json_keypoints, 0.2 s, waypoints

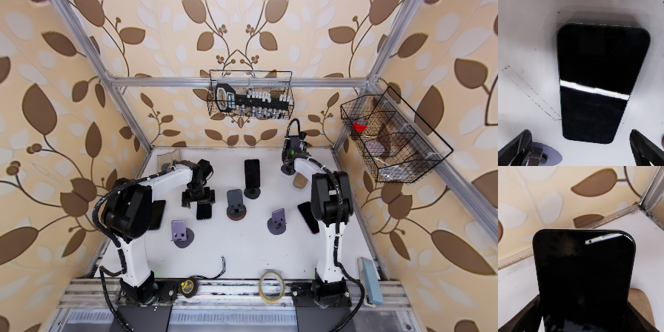R 591 -291 117, 74 -33 -58, -44 -90 -5, 71. L 331 172 46, -6 5 -100, 18 -98 -6, 92. Camera -59 -56 801, 64 1 -77, 1 -100 0
{"right": {"points": [502.3, -251.9, 186.6, 611.4, -250.6, 118.9, 571.3, -332.3, 114.2]}, "left": {"points": [337.8, 165.3, 166.0, 341.5, 116.6, 42.8, 320.8, 226.8, 49.8]}}

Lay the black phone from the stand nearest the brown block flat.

{"right": {"points": [457.7, -248.2, 214.8, 556.5, -238.0, 137.3, 529.5, -309.7, 131.6]}, "left": {"points": [269.8, 137.9, 224.9, 317.9, 93.0, 109.6, 292.5, 203.3, 111.7]}}
